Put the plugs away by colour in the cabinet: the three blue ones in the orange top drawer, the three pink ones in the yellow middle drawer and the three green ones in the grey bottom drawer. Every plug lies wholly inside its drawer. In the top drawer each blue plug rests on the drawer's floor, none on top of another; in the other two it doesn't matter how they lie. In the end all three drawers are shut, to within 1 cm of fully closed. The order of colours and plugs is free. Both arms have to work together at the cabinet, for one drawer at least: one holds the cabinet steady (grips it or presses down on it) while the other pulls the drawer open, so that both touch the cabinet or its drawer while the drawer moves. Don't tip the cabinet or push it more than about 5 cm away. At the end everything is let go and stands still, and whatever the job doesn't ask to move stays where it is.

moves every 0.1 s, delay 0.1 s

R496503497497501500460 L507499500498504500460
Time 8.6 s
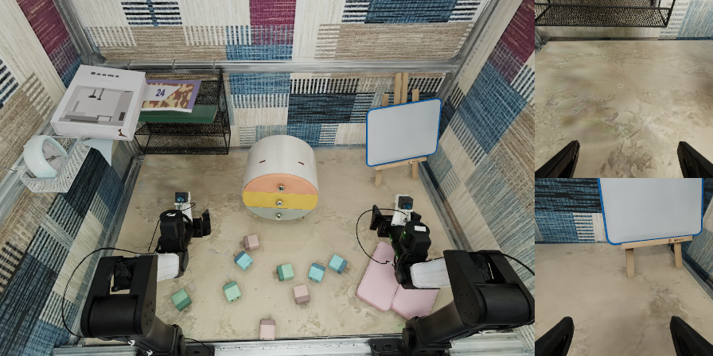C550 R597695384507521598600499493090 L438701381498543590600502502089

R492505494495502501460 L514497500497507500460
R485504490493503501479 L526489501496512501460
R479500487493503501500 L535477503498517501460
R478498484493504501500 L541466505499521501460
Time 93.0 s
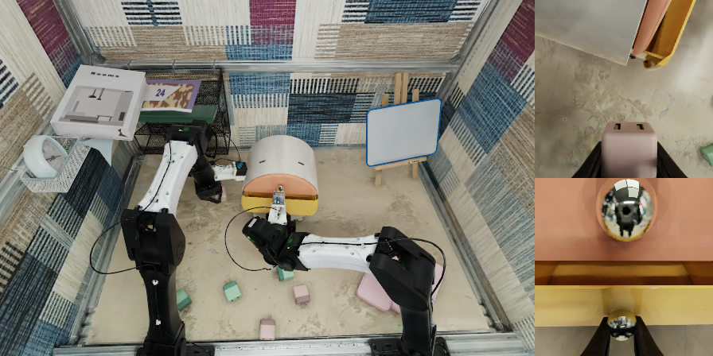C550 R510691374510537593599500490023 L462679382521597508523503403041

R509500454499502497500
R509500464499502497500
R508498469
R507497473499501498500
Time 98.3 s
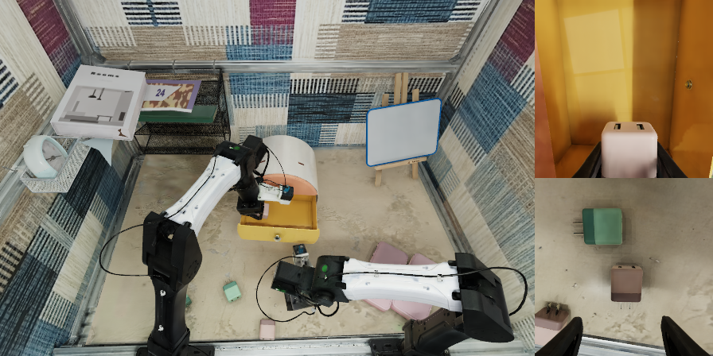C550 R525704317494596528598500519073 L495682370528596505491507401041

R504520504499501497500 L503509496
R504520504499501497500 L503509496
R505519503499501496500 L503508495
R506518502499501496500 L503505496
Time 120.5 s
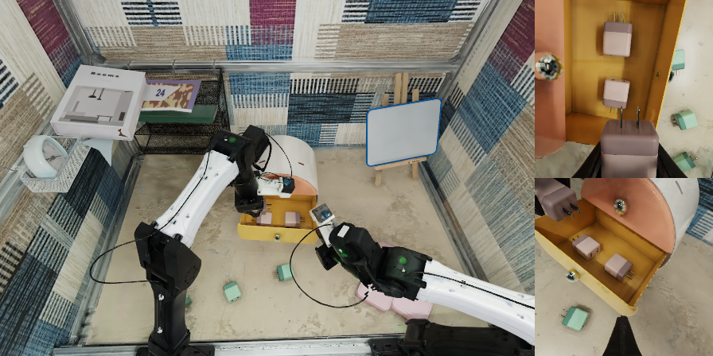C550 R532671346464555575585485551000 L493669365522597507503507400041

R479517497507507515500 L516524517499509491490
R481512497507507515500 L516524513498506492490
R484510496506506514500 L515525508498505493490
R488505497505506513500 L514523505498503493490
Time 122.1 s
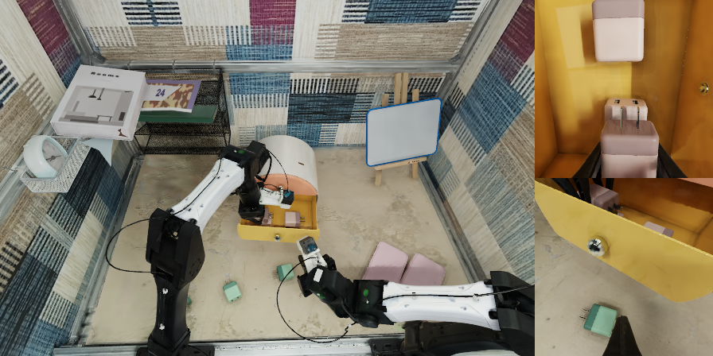C550 R523693339461549578589497546000 L495687370524597502494503400041

R499491502503502505500 L511499498499501494490
R499492501503502504500 L511499498499501494490
R499492501503502504500 L511499498499501494490
R499492501503502503500 L511499497499501494490
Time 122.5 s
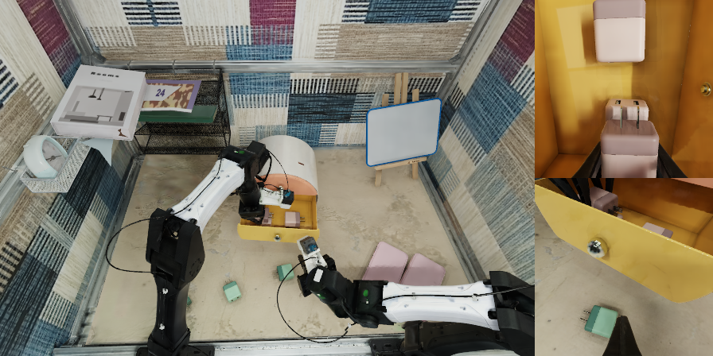C550 R523692339461547579589498545000 L495687370525597502494504400041

R500494502502502503500 L509499497499501495490
R501496501 L507499498499500496490
R501498500 L504497499
L502498500
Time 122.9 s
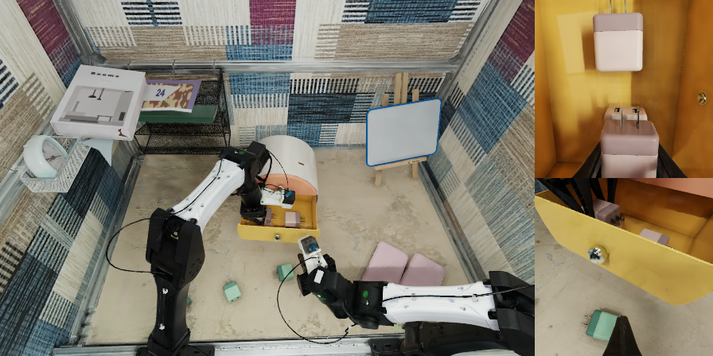C550 R523691340461545580590500544000 L497688370529596501493503400041

hold
hold
hold
hold
hold
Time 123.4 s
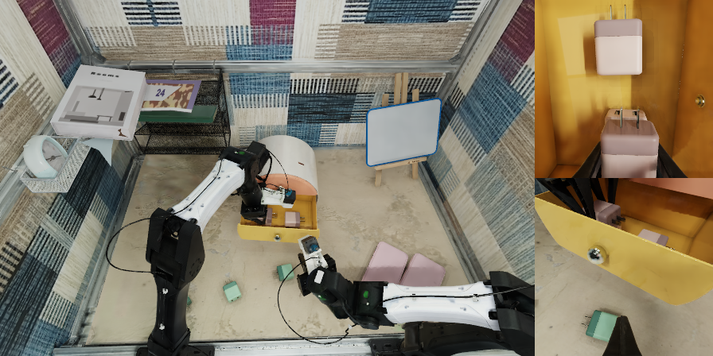C550 R523690340461545580590500544000 L497688370529596501493503400041

hold
hold
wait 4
L499499500501500500514
L499499500501500500513
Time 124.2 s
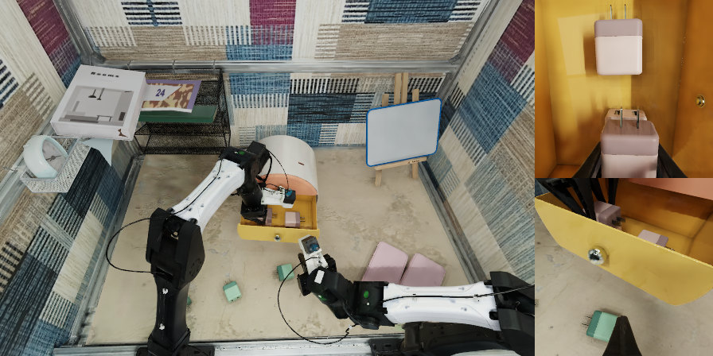C550 R523690339461545580590500544000 L497688369529596501493503400042

L499499500501500500510
hold
hold
L500502501
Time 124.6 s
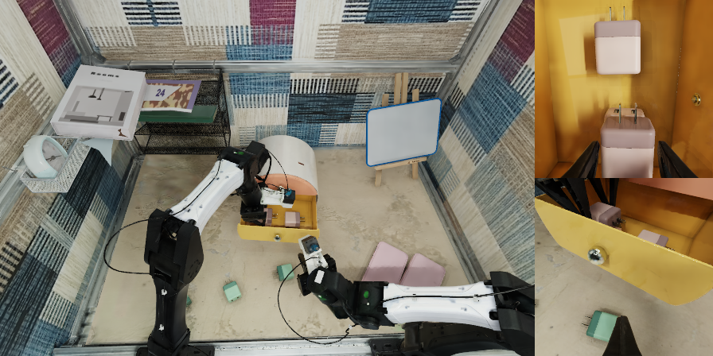C550 R523690339461545580590500544000 L497687369530595501493504400053

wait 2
L498495498499500501500
L496488496498501502500
L495480496497500502500
L493475497497500502500
R498495505500501499500 L493479497496498503500
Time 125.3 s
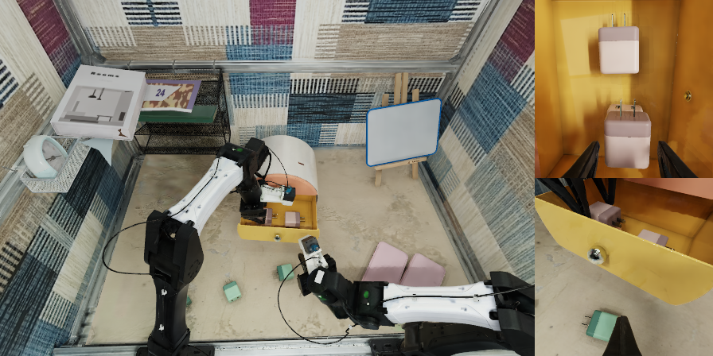C550 R523690339461545580590500544000 L497682369530595503494505400053

R496490509500502500500 L492487496494496505500
R493484515500503501500 L490491495494489507500
R489479519501503502500 L489491494495484508500
R486482522501500503500 L489489490496478508500
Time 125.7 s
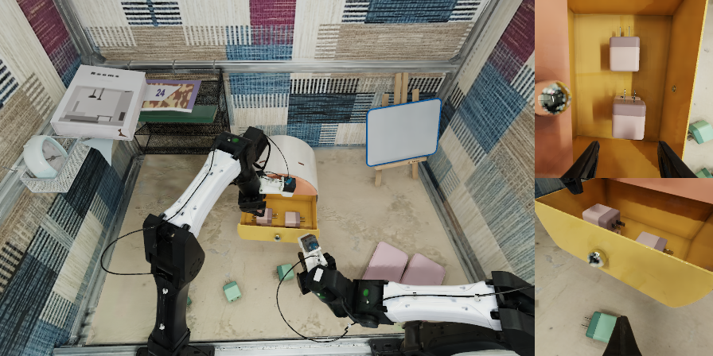C550 R522688341462545581590500543000 L496674369529596505499505400053

R485489522500496502500 L489483488498475507500
R489493529501494501500 L491480486499472506520
R489491537502494502500 L491478484500470505520
R490488544503495502500 L490483483500469505511
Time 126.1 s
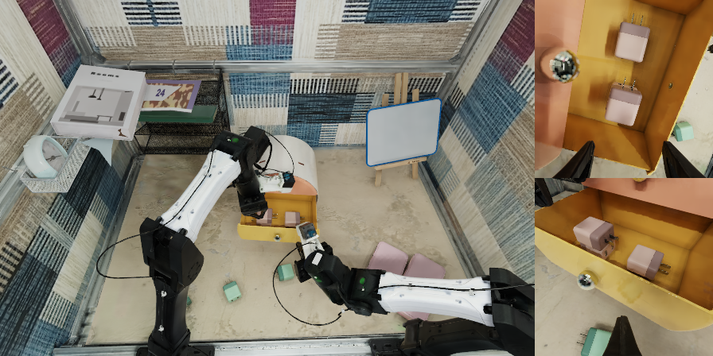C550 R522688348462546580591501542000 L493670366522597508521504402067

R490487547504495503500 L490490483499469505500
R488486534504495503500 L491497487498477504500
R491489535504496502500 L494498490500478503500
R494492538503497501500 L495498491502477502500
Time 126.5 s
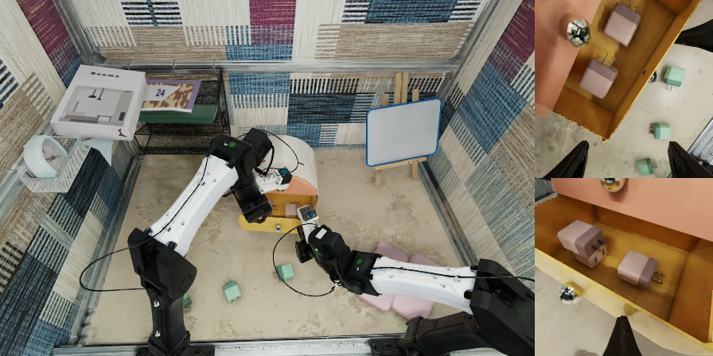C550 R523688360462547580591501542000 L491666361515598513547504412072

R494492533503498501500 L497497494503481502500
R498493539503500501500 L498497492504481501500
R499494541503500501500 L498500491505480501500
R497493535503499501500 L498503492503483501500
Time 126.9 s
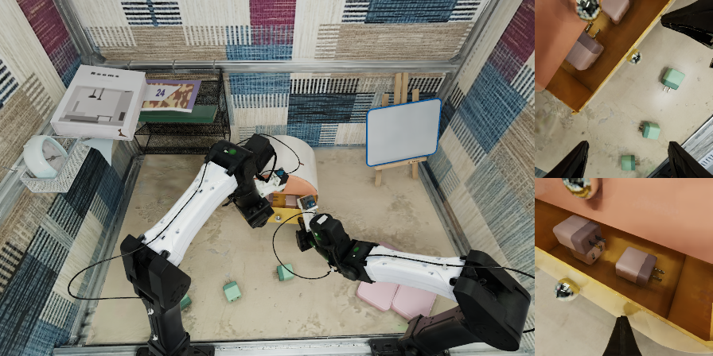C550 R524690369464549579591500541000 L490666356511598516560506420072

R499492535504500502500 L498504491505480500500
R497490533504499502500 L497506491507476500500
R495489528504499502500 L495511487508473499500
R494488521504499502500 L495511489511471498500
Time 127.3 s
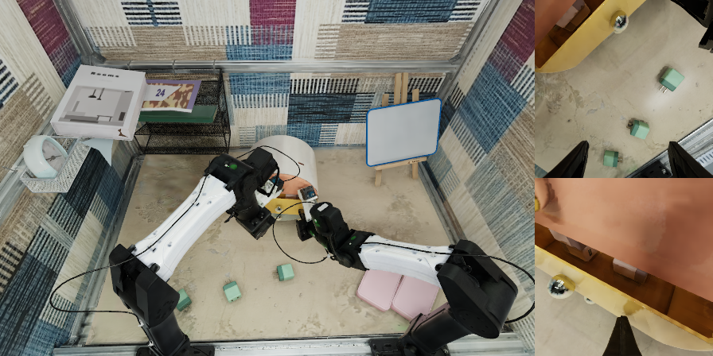C550 R525691377465550580592500540000 L489669350507598519573508433072

R494489513505499502500 L493513489512469497500
R494490511504498502500 L492515488513467497500
R494490511504499502500 L492517486513467497500
R494490510504499502500 L491517486513467497500
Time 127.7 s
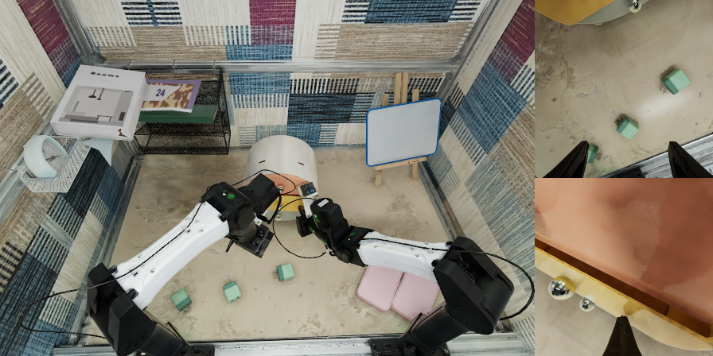C550 R525690379465549580592501540000 L487674341502596527588511454072

R495491509504499501500 L491518486513466497500
R497493507503499501500 L491518486513466498500
R499496504 L492518486512466498500
R500498502 L492519486511467498500
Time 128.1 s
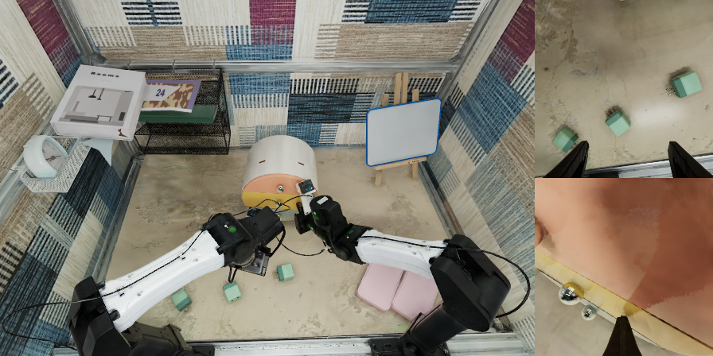C550 R523689381463546580591500542000 L484682331494594534597513481072

L491519487511468497500
L490519486511469497500
L490519486510470496500
L491520486510471496500
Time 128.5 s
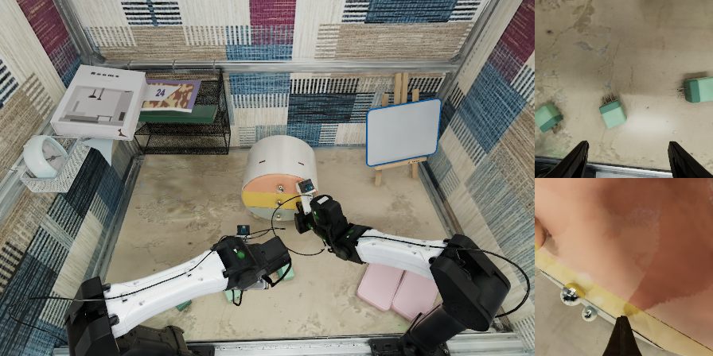C550 R523688381463546580591500542000 L483689323486592537599511508072

L490521487510472496500
L489521487510473497500
L489520491509478498500
L489519494509483499500
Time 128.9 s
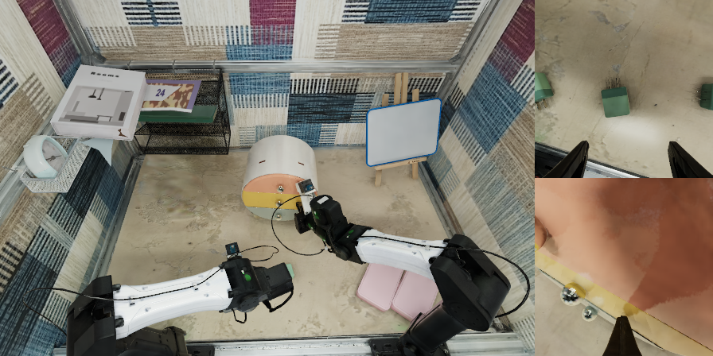C550 R523688381463546580591500542000 L481697316481591538595506532072

L492513499507489500500
L493512503506492501500
L494511507506495501500
L493512507505496502500
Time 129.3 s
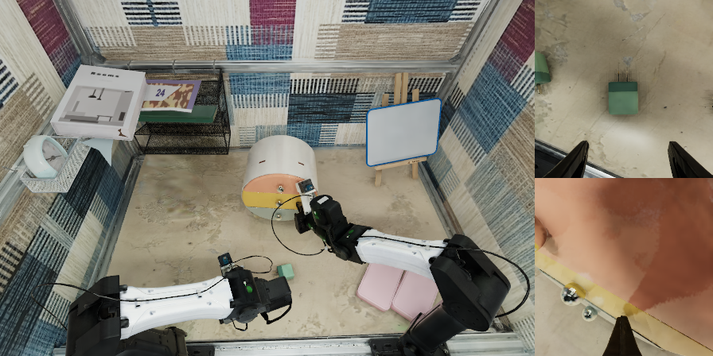C550 R523688381463546580591500542000 L479702314479590539590502543072

L492511508504498503500
L493508509504499504500
L492508509504499505500
L491508509503500506500
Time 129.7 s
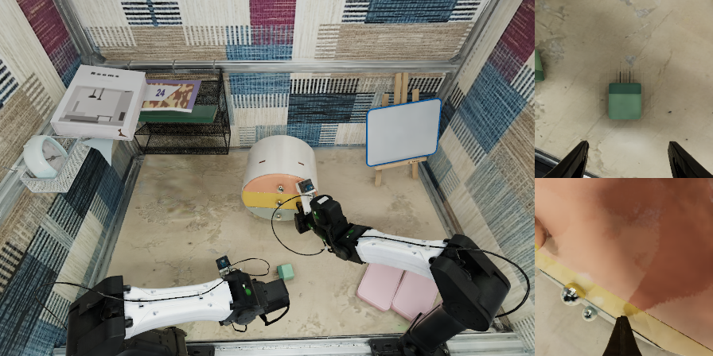C550 R523688381463546580591500542000 L479706314480590539589501545072

L490508509503500506500
L490508509502501507500
L491505508502502507500
L493503507502502507500
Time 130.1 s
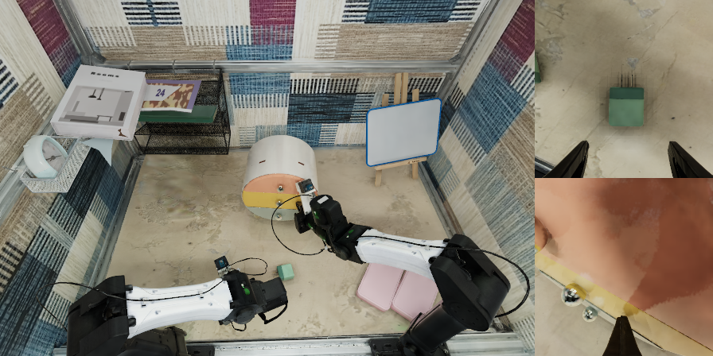C550 R523688381463546580591500542000 L478708315479590539589500546072

L493502505502502506500
L492502505502502507500
L492502504502501507500
L492501504502501507500
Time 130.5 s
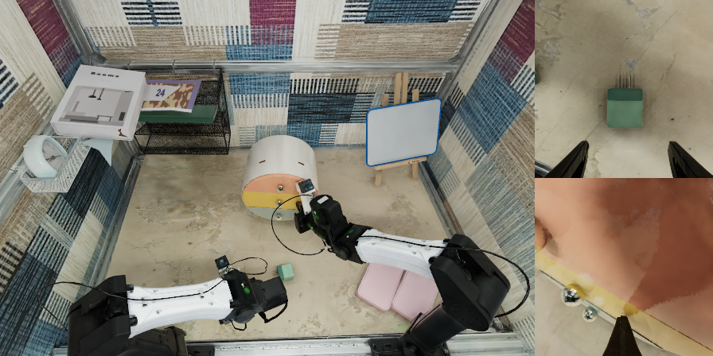C550 R523688381463546580591500542000 L478708316479590539589500546072

L492501504502501506500
L494500503501501504500
L495500501501501503500
L496500500
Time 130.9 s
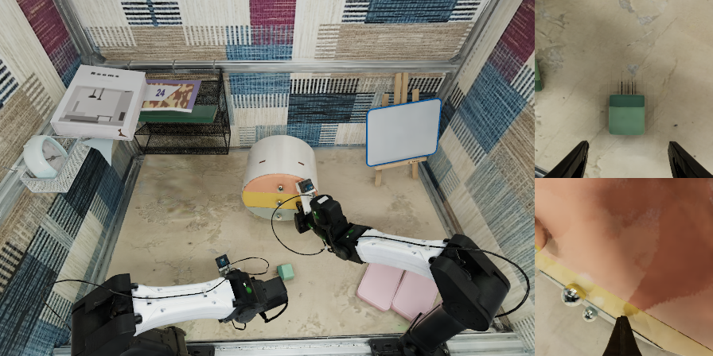C550 R523688381463546580591500542000 L477708317476588541589503545072

L497500499
L498500498
hold
hold
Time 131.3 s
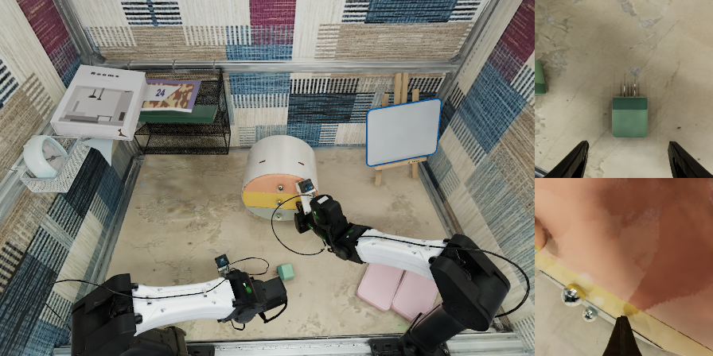C550 R523688381463546580591500542000 L476708317475587541589504545072

hold
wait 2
L503506504500500498500
L506512509501501497500
L505517512501502497500
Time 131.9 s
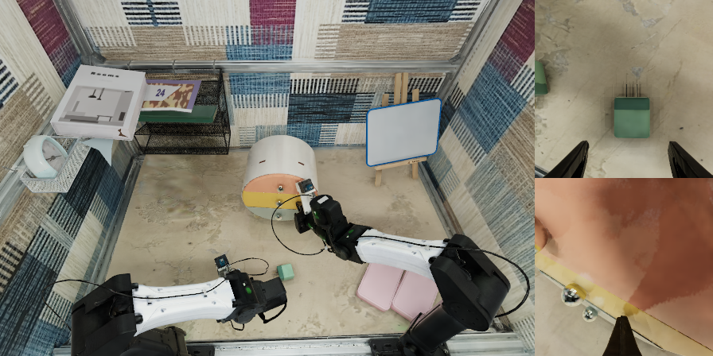C550 R523688381463546580591500542000 L475710317474587541589505544072

L505518513501501497500
L506516513501501496500
L508511511501501496500
L507509509501501496500
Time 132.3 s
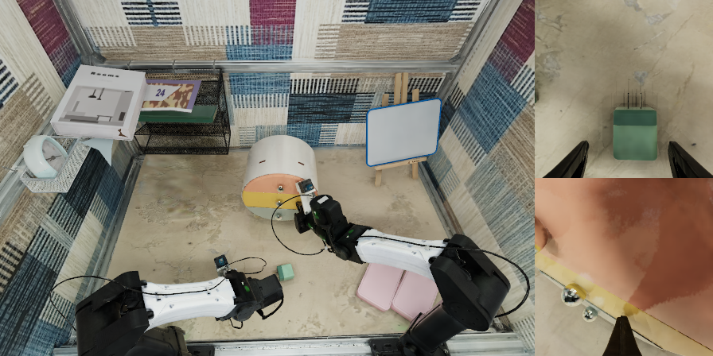C550 R523688381463546580591500542000 L474714319474587541589506544072

L506508507501501497500
L503509506
L502509506500500498500
L502509506
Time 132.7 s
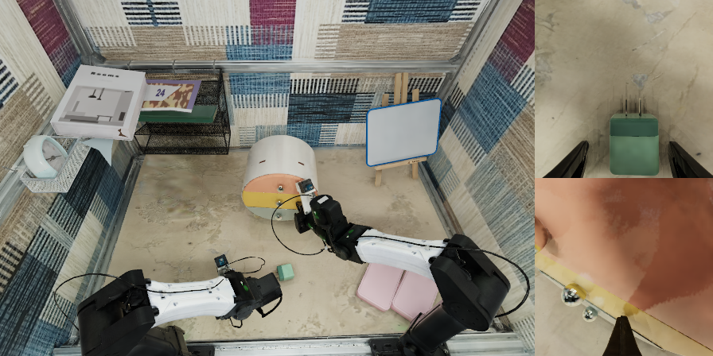C550 R523688381463546580591500542000 L473717320474587541590506544072

L503507506
L505505504
L506503504
L507501503
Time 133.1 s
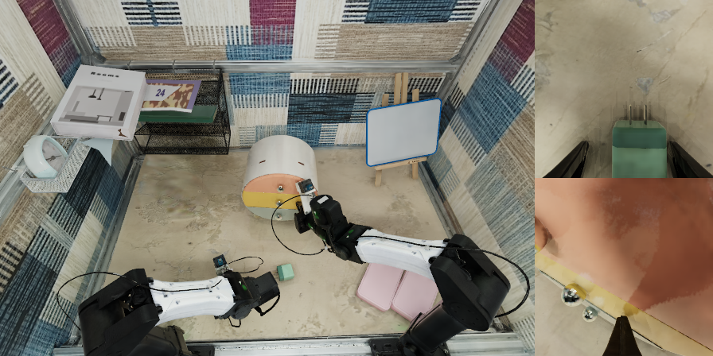C550 R523688381463546580591500542000 L472719321474587541590506544072

L506501503
L505501503
L505501503
L505501502
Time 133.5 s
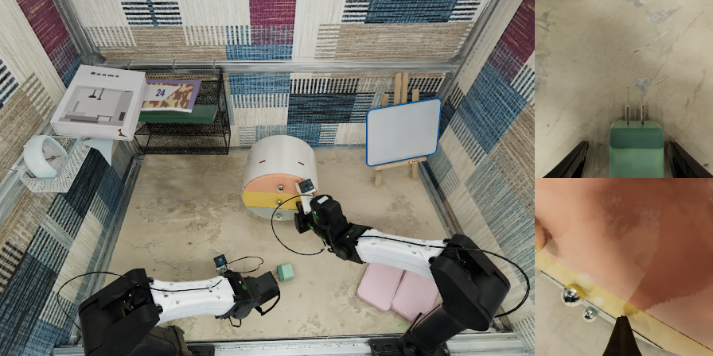C550 R523688381463546580591500542000 L473719321474587541590505544072

L504501501
L503501500
hold
hold
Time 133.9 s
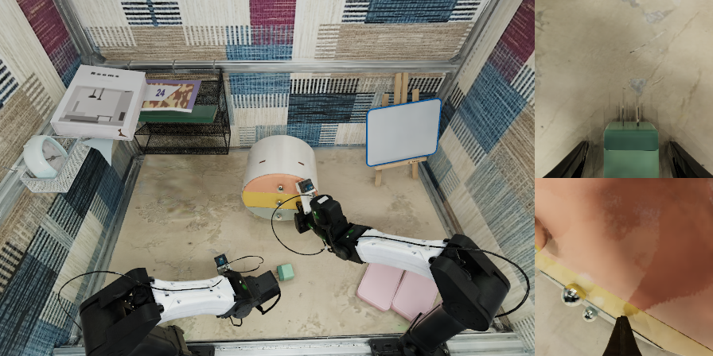C550 R523688381463546580591500542000 L474719322476588542590504544072

hold
hold
hold
R501500495500501500500 L500500500500499501460
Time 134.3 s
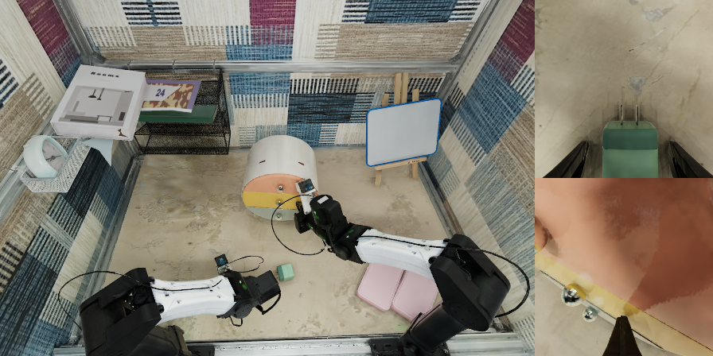C550 R523688381463546580591500542000 L474719322476588541590504544072

R501500490500502500500 L500500500500499501460
R502501485 L500499500500500501476
R504502481500503500500 L500499500500500500491
R504504479499504500500 L500499500500500500491
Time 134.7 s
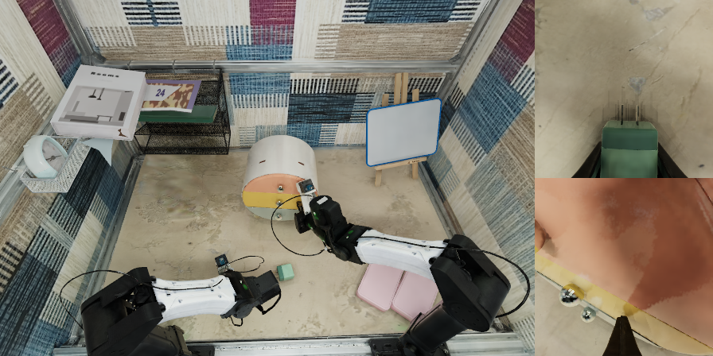C550 R525688381466545583593499538000 L474719322476588541590504544041

R499507478498503500500 L500499500500500500491
R494513477497502500500 L500492499
R494518478496503499500 L500486497500501502490
R494522479495504499540 L504477500501504500490
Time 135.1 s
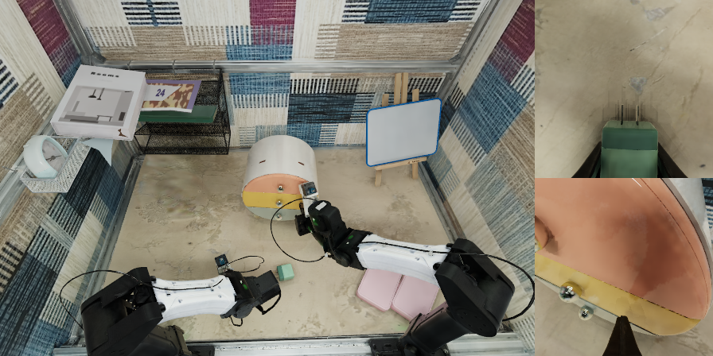C550 R525687379471543586595499533000 L473719322475588541590506544041

R493524481495504498540 L508470504503507498490
R492526482495504498535 L506470507503513499490
R491526484495503497511 L502474508502518502490
R490521485495503498506 L499480511503523505490
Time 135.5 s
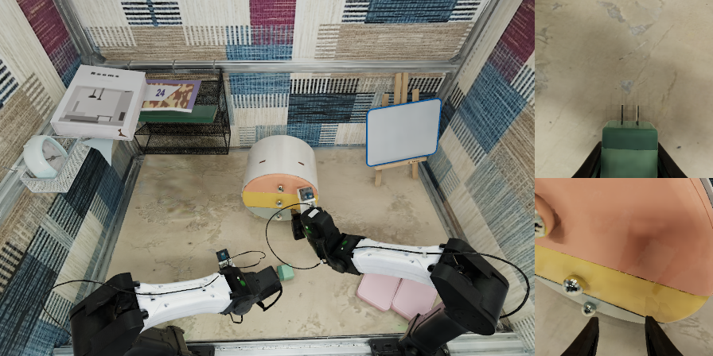C550 R524689376477543587597499526046 L475712323479588543592503538041

R489516486496504499500 L499484515504526506490
R487513487497503500500 L497489517504527506490
R486512487497503499500 L496494516504528506490
R489516486496502498500 L498496514503528505490
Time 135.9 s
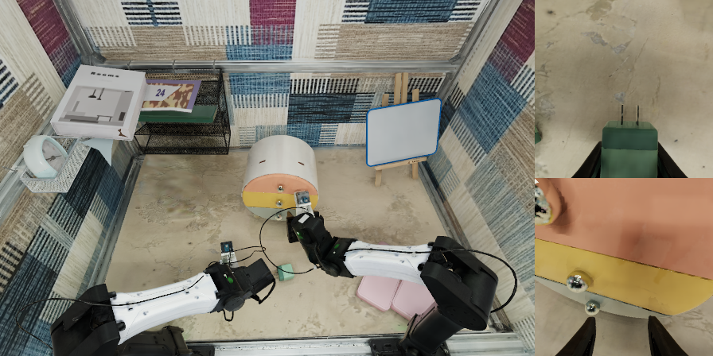C550 R522690375483542589598500519049 L473707327485586549599509515041

R490517486496503498500 L502494514502529503490
R491519486495503497500 L504491516503529501490
R490521486495504497500 L505489518504528500490
R490522486495504497500 L505489518504529500490
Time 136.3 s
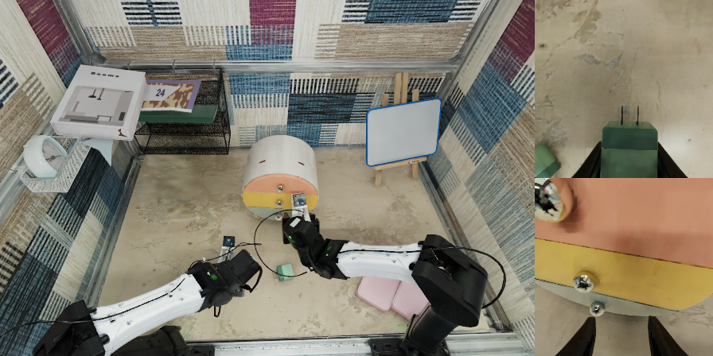C550 R520691374487541590599501514049 L471706330492586551599512494041

R490523485496505497500 L506488518505529501490
R490524485496505496500 L507487519506530501490
R490524486496506496500 L508485519507530500490
R490524487496506496500 L509482522508530500490
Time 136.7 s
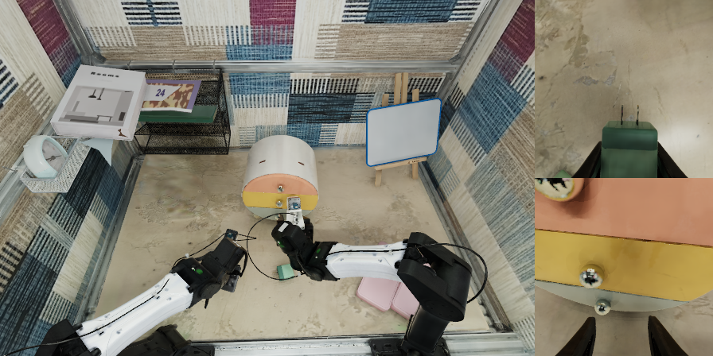C550 R517694373494540591600501506049 L469704335502586551595515472041

R490524488496506496500 L510479523509531500490
R491525489497505497500 L511477525509532500490
R491525489497504497500 L511475528510532500490
R492526490497503496500 L510476528510532500490
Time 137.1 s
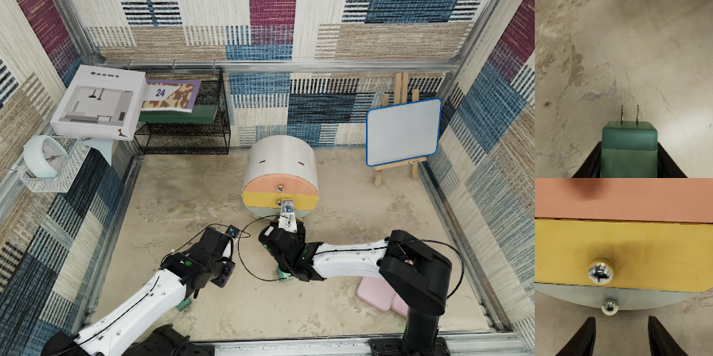C550 R514697373501539592600503498049 L466702339510586549585518450041

R491525491497502496500 L508479526509532500490
R492524492497502496500 L507480524509533500490
R493524492497501496500 L506480524509533500490
R493524491497500495500 L505480522508533501490
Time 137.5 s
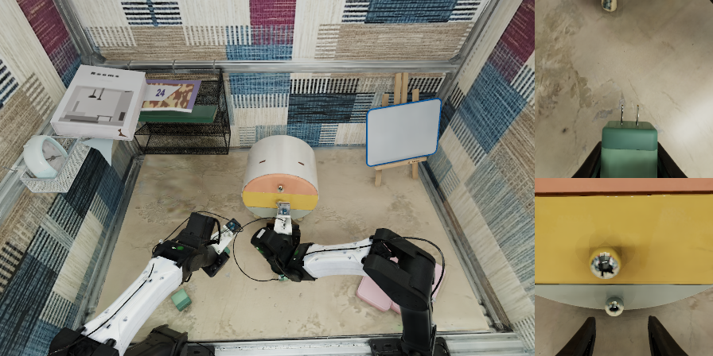C550 R512701375505538592600504493049 L465699346520586546570521431041

R494524491498500495500 L504481521508533501490
R493523491498499495500 L504481521507533502490
R493521492498499496500 L504482520507532502490
R493518493497498497500 L504482520507531501490
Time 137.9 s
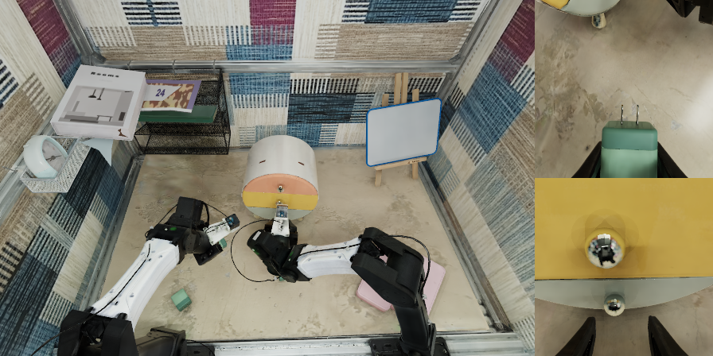C550 R512705375509537593599502490049 L462696352528587541548524416041

R493516494497498497500 L503483518507529500490
R494515493497498497500 L504485514506523499490
R495515493497498496500 L506486512506519499490
R497515493497498496500 L507487510506515498490
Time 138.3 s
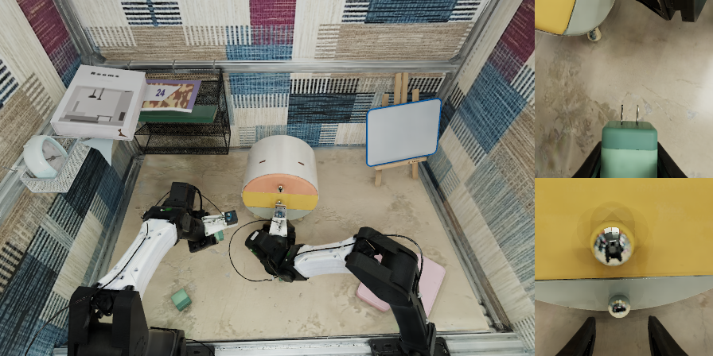C550 R510706376509536593599503489049 L461694357533588535527526408041

R497515493497498496500 L505487511506513497490
R498515493496498496500 L504488511505510497490
R498515494496497496500 L504488512505509497490
R499515494496497495500 L505488513505508497490
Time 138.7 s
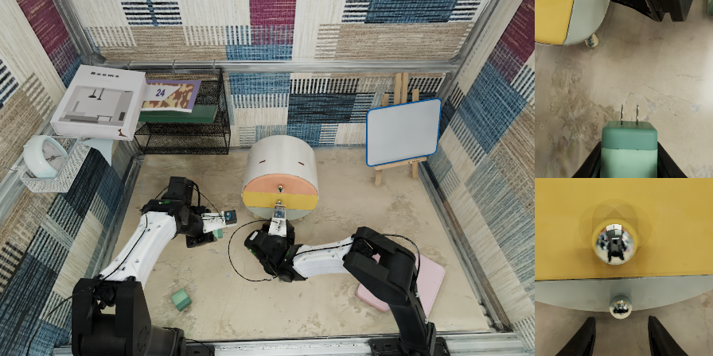C550 R510706377510535593599503488049 L461692359535588532518528406041

R498515494496497495500 L505488513505507496490
R498516493496497495500 L505489511505506496490
R498516493495497494500 L506490508504505496490
R498515492495497494500 L506491506504504496490
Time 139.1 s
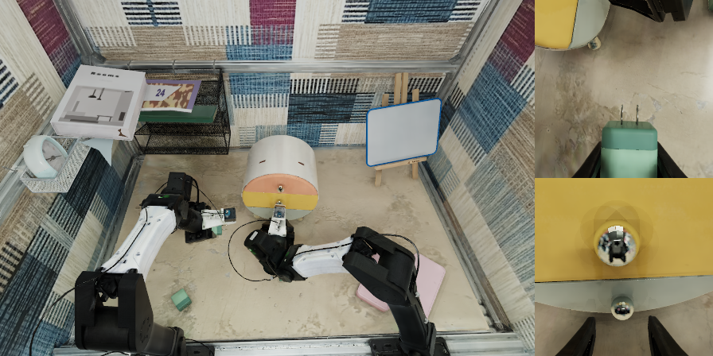C550 R510706377510535593599504488049 L460691361536588531513528405041

R498515492495497494500 L506491506504503495490
R499516491495497494500 L506491506504502495490
R500517491495497494500 L506491506504502495490
R501516492495497494500 L505492506504502496490
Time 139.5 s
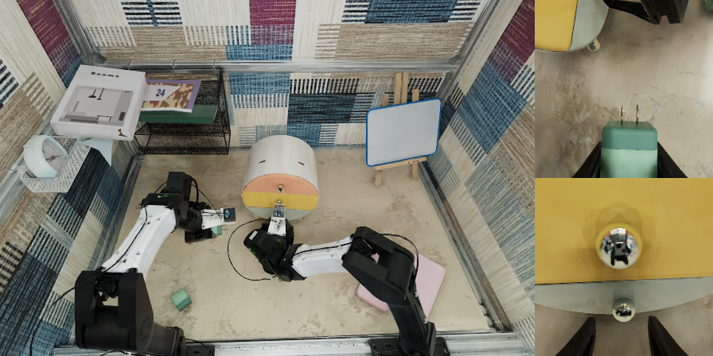C550 R509706377510535593599504488049 L461691361538587531512528405041

R501512494496497495500 L504493506504501497490
R500509495497498497500 L502495505503501499490
R499506496498498499500 L501497504
R499505496 L500498502
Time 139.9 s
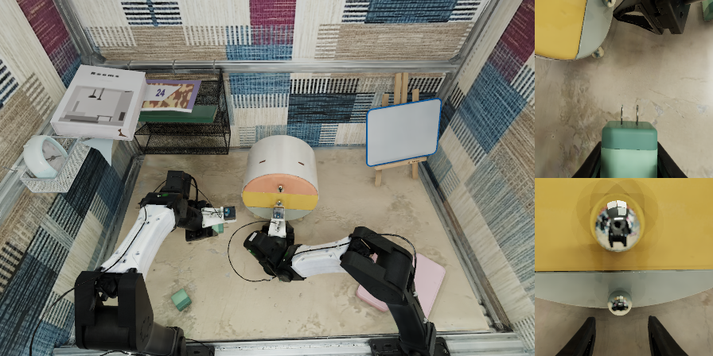C550 R510709377511537592599500489049 L462690362541585532512530405041

R499504497
R499502497
R499501498
hold
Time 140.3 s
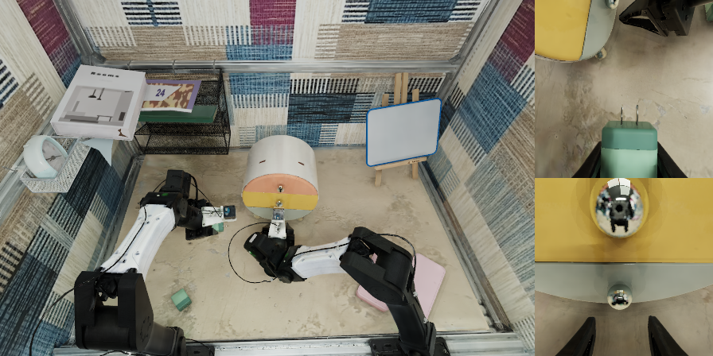C550 R510710376510538592599499490049 L462689362541585533512531406041

hold
hold
R500498501
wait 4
R499499504
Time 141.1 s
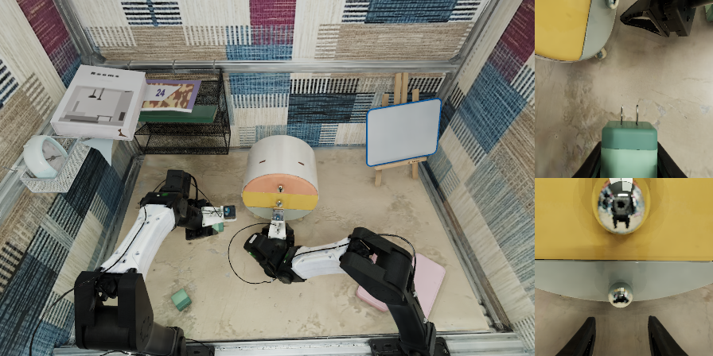C550 R510710375509538592600499490049 L462689362541585533512531406041

R499499508500499500500
R500499512
R500499514
R501499514
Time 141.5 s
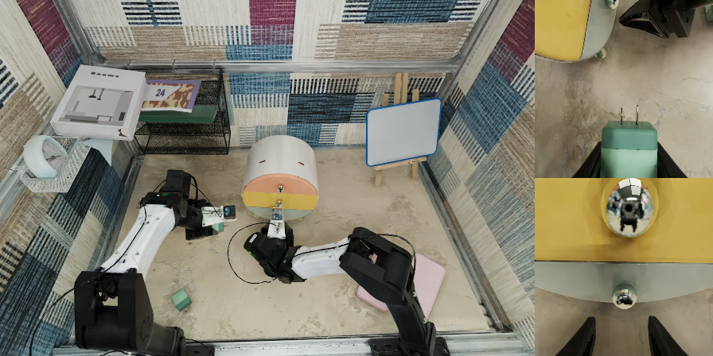C550 R509710376508538592600499492049 L462689362541585533512531406041

R500499512
R499497512
R498496513
R498496514501501501500
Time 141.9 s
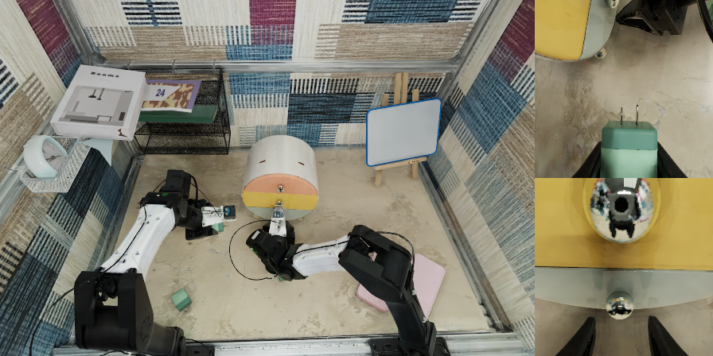C550 R510711378508539592600498492049 L462689362540585533512531406041

R498495512
R498494510
R497494507
R497493507
